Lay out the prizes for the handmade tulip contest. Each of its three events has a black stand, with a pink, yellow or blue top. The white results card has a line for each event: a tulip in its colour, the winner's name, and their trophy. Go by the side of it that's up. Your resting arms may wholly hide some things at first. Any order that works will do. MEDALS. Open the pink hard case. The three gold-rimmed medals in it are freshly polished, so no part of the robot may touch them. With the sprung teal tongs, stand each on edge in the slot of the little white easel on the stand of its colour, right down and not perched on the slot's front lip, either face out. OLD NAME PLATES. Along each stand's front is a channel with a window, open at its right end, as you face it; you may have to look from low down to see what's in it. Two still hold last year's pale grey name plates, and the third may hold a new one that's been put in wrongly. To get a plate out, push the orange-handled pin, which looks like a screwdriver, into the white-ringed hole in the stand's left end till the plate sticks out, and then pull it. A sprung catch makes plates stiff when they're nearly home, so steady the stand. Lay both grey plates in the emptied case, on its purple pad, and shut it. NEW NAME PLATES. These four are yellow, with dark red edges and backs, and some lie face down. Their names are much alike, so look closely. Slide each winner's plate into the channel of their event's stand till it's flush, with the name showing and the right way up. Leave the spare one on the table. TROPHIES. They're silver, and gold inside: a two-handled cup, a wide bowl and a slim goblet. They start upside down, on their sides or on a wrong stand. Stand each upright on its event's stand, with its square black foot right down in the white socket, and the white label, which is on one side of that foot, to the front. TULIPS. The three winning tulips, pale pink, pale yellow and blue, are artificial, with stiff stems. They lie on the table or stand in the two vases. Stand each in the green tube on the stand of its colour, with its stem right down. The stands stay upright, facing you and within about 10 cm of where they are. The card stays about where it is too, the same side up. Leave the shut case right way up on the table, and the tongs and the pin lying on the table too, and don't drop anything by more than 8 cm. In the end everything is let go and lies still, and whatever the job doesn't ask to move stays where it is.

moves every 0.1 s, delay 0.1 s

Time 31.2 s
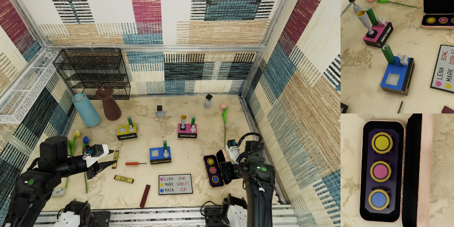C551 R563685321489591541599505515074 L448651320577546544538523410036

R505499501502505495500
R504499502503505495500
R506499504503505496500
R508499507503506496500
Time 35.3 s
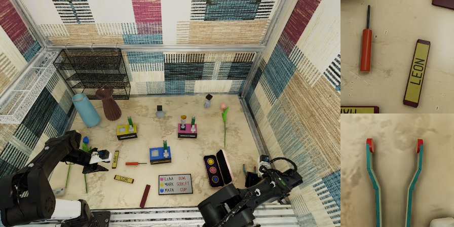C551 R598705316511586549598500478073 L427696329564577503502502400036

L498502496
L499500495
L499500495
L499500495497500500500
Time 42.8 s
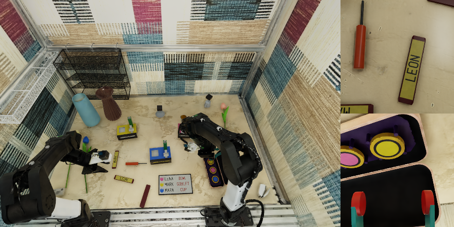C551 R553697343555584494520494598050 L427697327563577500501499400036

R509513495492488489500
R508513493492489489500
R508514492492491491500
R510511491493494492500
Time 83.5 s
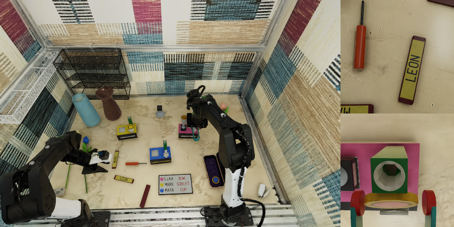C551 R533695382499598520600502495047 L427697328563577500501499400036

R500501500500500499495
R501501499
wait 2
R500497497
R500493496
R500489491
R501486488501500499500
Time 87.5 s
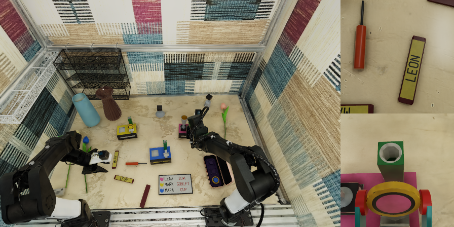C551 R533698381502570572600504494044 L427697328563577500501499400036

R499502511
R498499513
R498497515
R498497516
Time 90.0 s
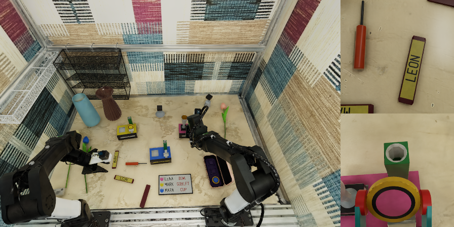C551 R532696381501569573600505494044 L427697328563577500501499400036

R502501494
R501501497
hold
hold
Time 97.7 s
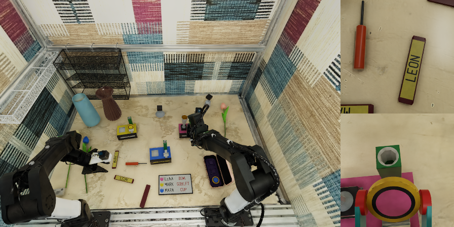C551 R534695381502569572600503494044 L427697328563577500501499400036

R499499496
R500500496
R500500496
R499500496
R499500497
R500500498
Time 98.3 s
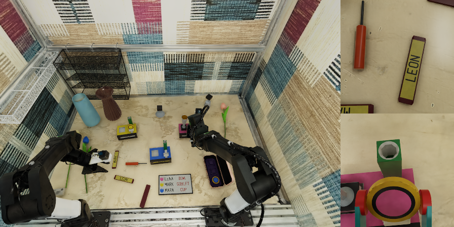C551 R533695381502569572600504494044 L427697328563577500501499400036

hold
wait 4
R501504500
R502508501
R501507505
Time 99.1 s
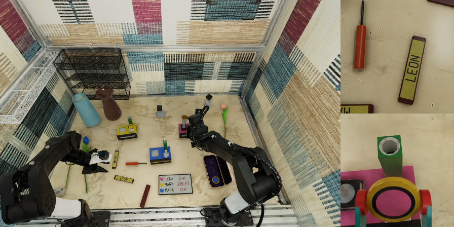C551 R534696380502570571600503494044 L427697328563577500501499400036

R500504511
R498501514
R498502516
R498501516
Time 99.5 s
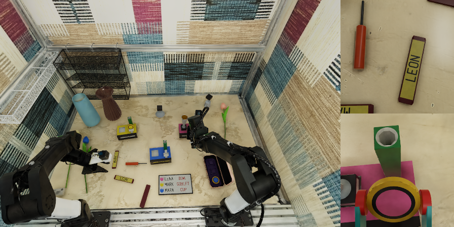C551 R534698379502571571600503494044 L427697328563577500501499400036

R497498518
R496496518503499501500
R496496518503499501500
R496497517
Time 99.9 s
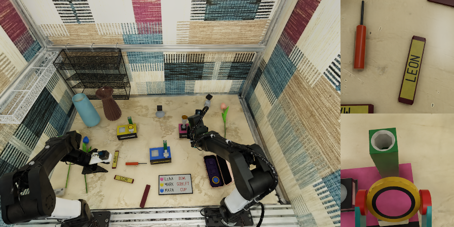C551 R534698381503571571600503493044 L427697328563577500501499400036

R496497517
R496497517
R497497518
R497498516
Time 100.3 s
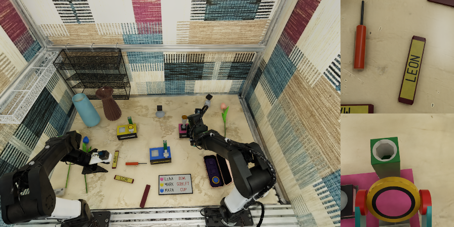C551 R534698383503571571600503493044 L427697328563577500501499400036

R497498514
R496498512
R496498512
R496495510
R495492508
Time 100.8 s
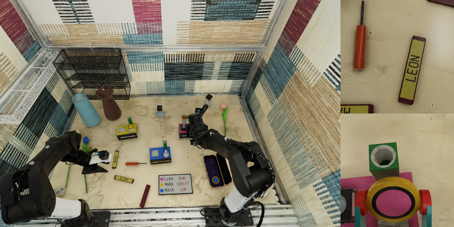C551 R534698384503571571600503493044 L427697328563577500501499400036

R496489504
R497488500
R497489496
R499489494
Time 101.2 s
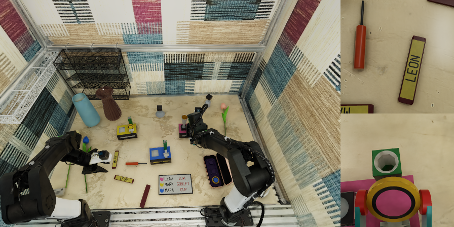C551 R534698384503570571600503493044 L427697328563577500501499400036

R499491493
R499496490
R499501487
R500503486
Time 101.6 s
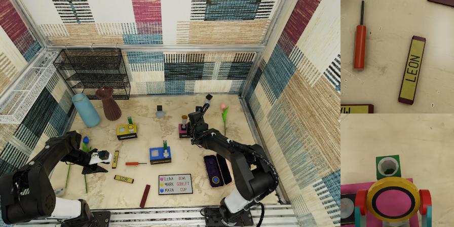C551 R534694383502569573600504494044 L427697328563577500501499400036

R500501489
R501500493
R500500495
R500501495
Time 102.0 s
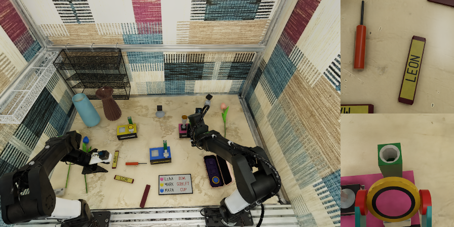C551 R534695381502569572600504494044 L427697328563577500501499400036

R501501495
R501501495
R501501496
R501500498
hold
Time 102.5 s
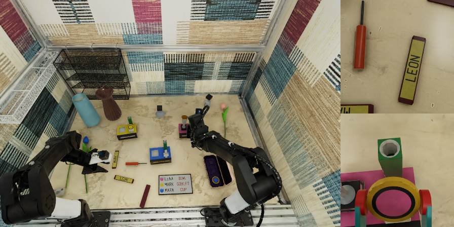C551 R533695380502569572600504494044 L427697328563577500501499400036

hold
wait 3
R500502500
R500505500
R500506501
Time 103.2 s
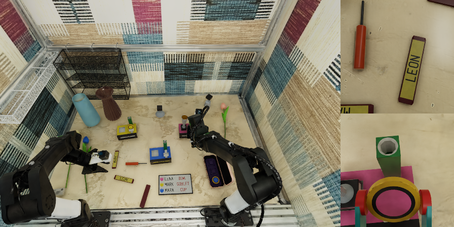C551 R534695380502570572600503494044 L427697328563577500501499400036

R499506502
R499503508
R499503512
R499502515
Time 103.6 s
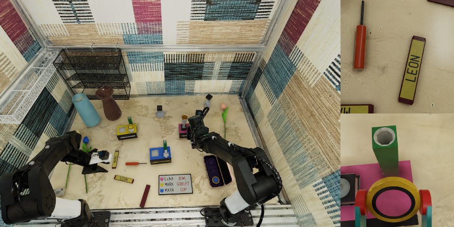C551 R534697379503570571600503494044 L427697328563577500501499400036

R498503516
R497501517
R497497519
R497496519503500501500
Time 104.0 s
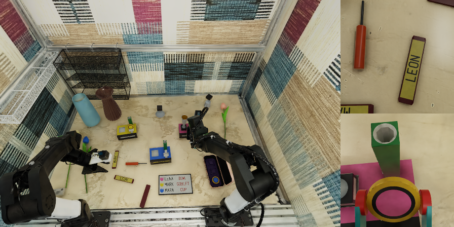C551 R534699380503571570600502494044 L427697328563577500501499400036

R497496518
R497498517
R498498517
R499498518
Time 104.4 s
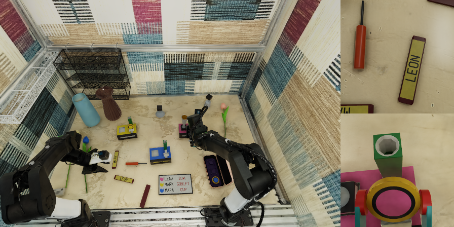C551 R533698382503571571600502493044 L427697328563577500501499400036

R499498518
R498498517
R498498514
R498497513
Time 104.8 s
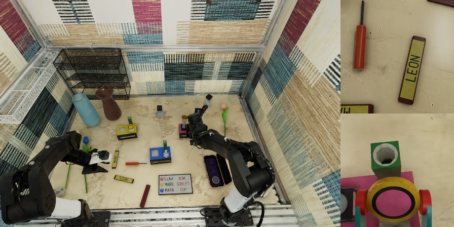C551 R534698383504571571600502493044 L427697328563577500501499400036

R498497513
R497494510
R496492506
R497491500
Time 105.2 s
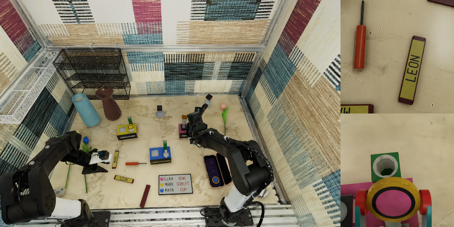C551 R534698385504570572600502493044 L427697328563577500501499400036

R497489496
R498489493
R498490490
R499492489
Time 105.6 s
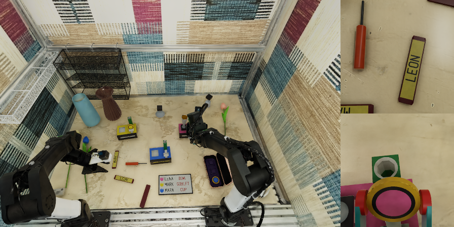C551 R534696385504569572600502493044 L427697328563577500501499400036

R499497487
R500502483
R500504482
R501503485
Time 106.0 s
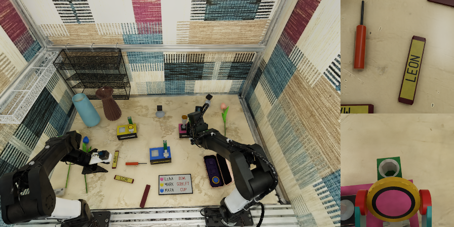C551 R534694384503568573600503493044 L427697328563577500501499400036

R501501489
R501502491
R501502491
R501502491
R501502491
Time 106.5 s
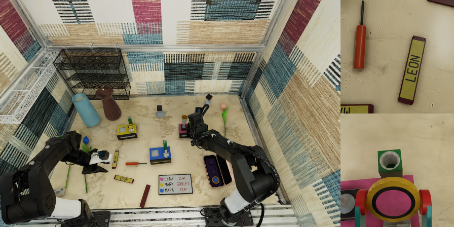C551 R534694382502568573600503494044 L427697328563577500501499400036

R501502493
R501502496
R501501498
hold
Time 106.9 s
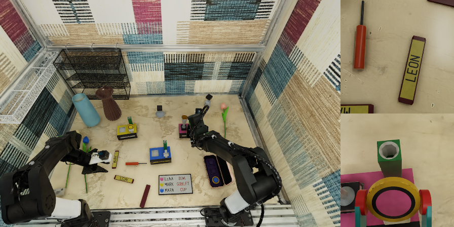C551 R534695380503569572600503493044 L427697328563577500501499400036

hold
hold
R500505500499499500500
R500510499497499499500
R500514499496499499500
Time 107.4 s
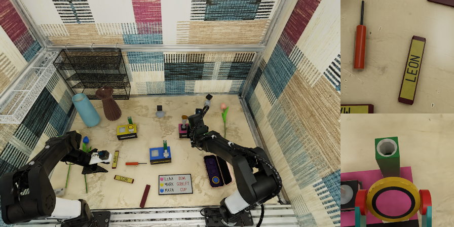C551 R534695380503570572600503493044 L427697328563577500501499400036

R499515500496499499500
R499517500496499498500
R499519499495499498500
R499520499495499498500
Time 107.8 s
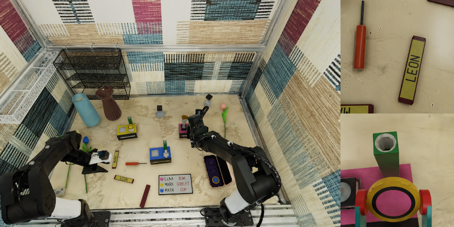C551 R534696380503570571600502493044 L427697327563577500501499400036

R499517499496499498500
R499517499496499498500
R499517500496499498500
R500516500496500498500
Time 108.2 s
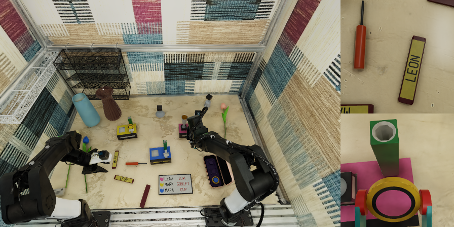C551 R534699379504572569600501493044 L427697327563577500501499400036

R500514501497500499500
R500511501
R499509501
R499509501
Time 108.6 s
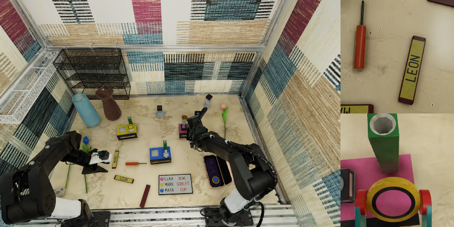C551 R534700379504573568600500493044 L427697327563577500501499400036

R499509501
R499508501
R499504501
R499500502
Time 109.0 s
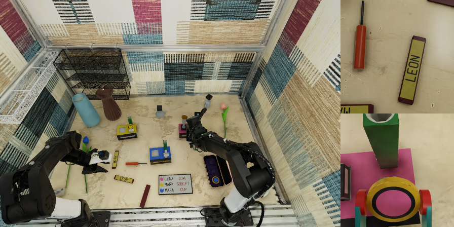C551 R534703379505574567600499493044 L427697327563577500501499400036

R499498502
R499499502
hold
hold
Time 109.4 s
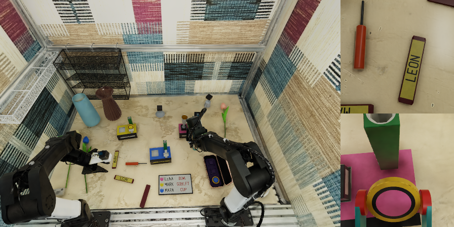C551 R534703379505574567600500493044 L427697327563577500501499400036

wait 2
R500493500
R501486499
R500479499
R500471499499500500500
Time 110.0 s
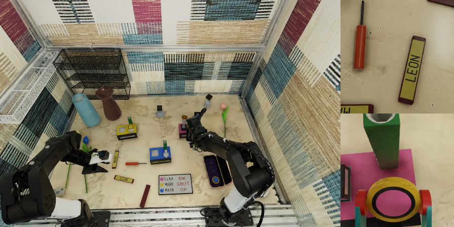C551 R534703379505575566600499493044 L427697327563577500501499400036

R500467502493499501500
R501469502486498501500
R502475500479497501500
R505489494473496500500
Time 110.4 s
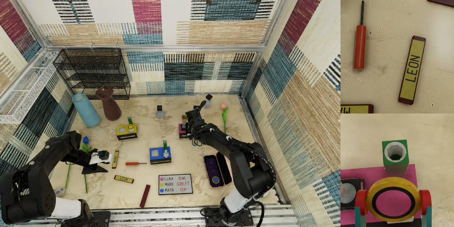C551 R532692382503577564600501494044 L427697327563577500501499400036

R506502486467495498500
R506505480465494498500
R505501479465494499500
R505496478466494499500
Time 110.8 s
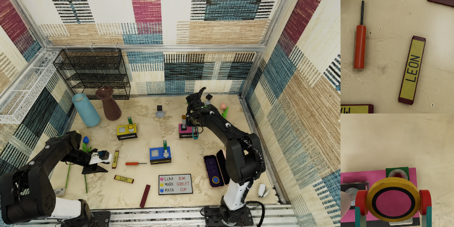C551 R532689386502589545600500496044 L427697327563577500501499400036

R506497479469494499500
R506500478471495499500
R507503476477496499500
R506505479483497500500
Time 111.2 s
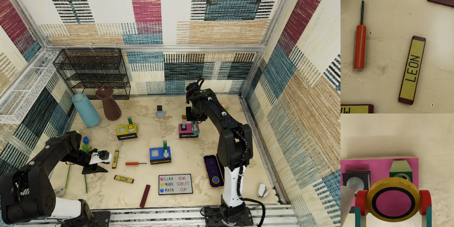C551 R532687387500597524600500500044 L427697327563577500501499400036

R506505483488497500500
R504503491492498500500
R503501494494499500500
R503500493494499500500
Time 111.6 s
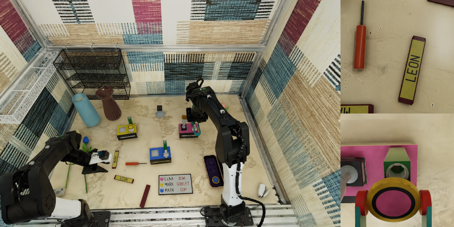C551 R533688386501599517600499501044 L427697327563577500501499400036

R504499492495499501500
R504498492495499501500
R504498492495499501500
R504499492495499500500
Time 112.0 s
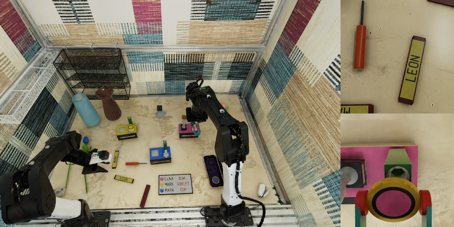C551 R533689386501599516600499501044 L427697327563577500501499400036

R503499493496499500500
R502500494497499500500
R501501496
hold
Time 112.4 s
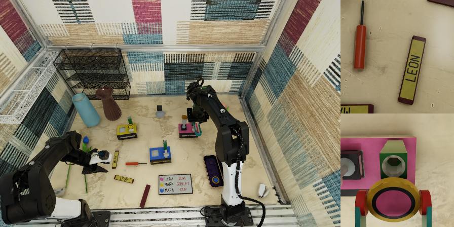C551 R534688384501599512600499502044 L427697327563577500501499400036

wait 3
R500503501
R500506501499500500500
R500506501
R500508501
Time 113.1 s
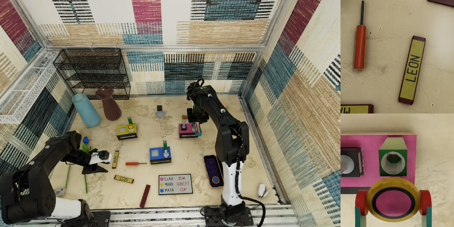C551 R534689383501599511600499502044 L427697327563577500501499400036

R500508502499500499500
R500507502
R500508503
R500507504
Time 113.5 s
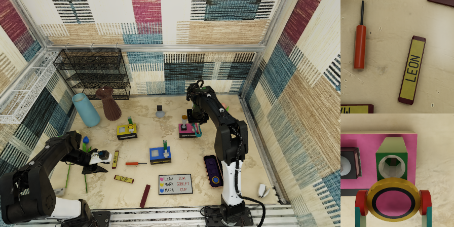C551 R534691384501600509600499502044 L427697327563577500501499400036

R499507505
R499507504
R499506504
R500504503
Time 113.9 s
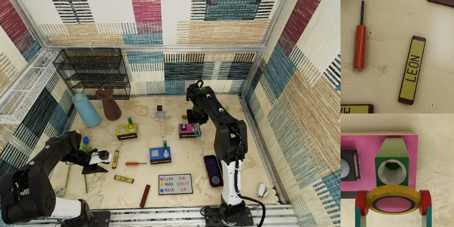C551 R534692384501600509600499503044 L427697327563577500501499400036

R500504503
R500504503
R500504503
R500504503
R500503501
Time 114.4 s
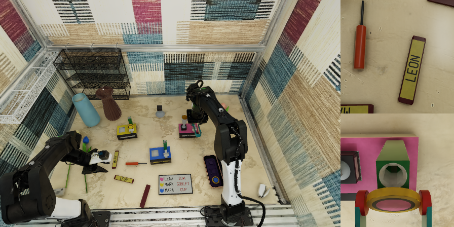C551 R534692384501600510600499503044 L427697327563577500501499400036

R500503501
R500502500
hold
hold
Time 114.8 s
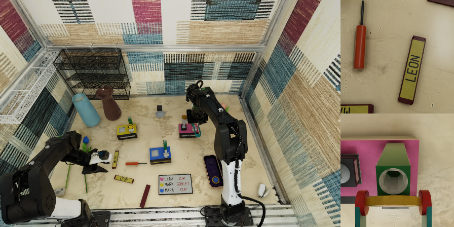C551 R534693385501599510600499503044 L427697327563577500501499400036

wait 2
R499496496
R499492492
R499490490504500500500
R500489488509501500500
R500486491518501501500
R499485493524501502500
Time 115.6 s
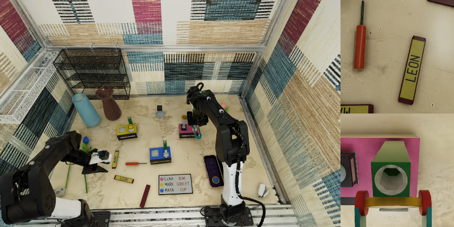C551 R535695381500599514600499502044 L427697327563577500501499400036

R497486499529501502500
R493483511535502504500
R492479518538502505500
R492478520539503505500
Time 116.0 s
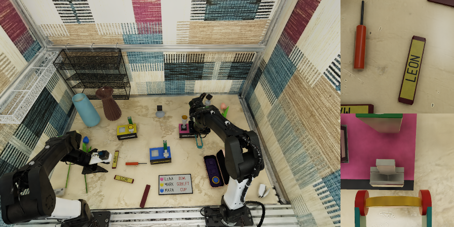C551 R536699375500596529600499503044 L427697327563577500501499400036

R492477522538503505500
R492476523536503505500
R492473524529503505500
R493472524522503505500
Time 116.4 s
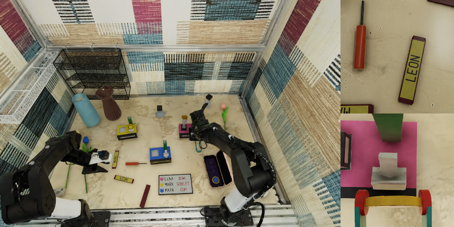C551 R535702374499586551600500503044 L427697327563577500501499400036

R494473523517502504500
R495479518513502503500
R497484513510502502500
R498485510508502502500
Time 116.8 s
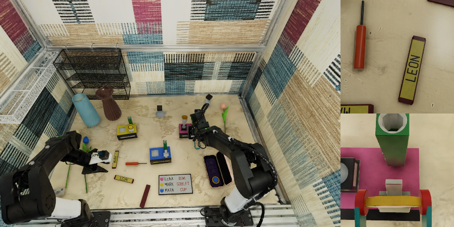C551 R534700379497579561600502503044 L427697327563577500501499400036

R499486508507502501500
R499487507506502501500
R499487506506502501500
R499487506506502501500
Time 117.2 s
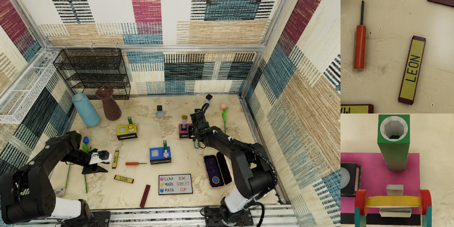C551 R534699379497579562600502502044 L427697327563577500501499400036

R499488505505501501500
R499489503504501501500
R498491502503500501500
R498492501
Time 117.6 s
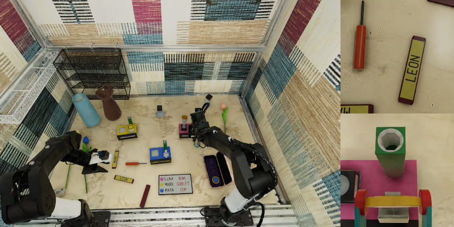C551 R534698381498577564600502501044 L427697327563577500501499400036

R498495500
hold
hold
hold
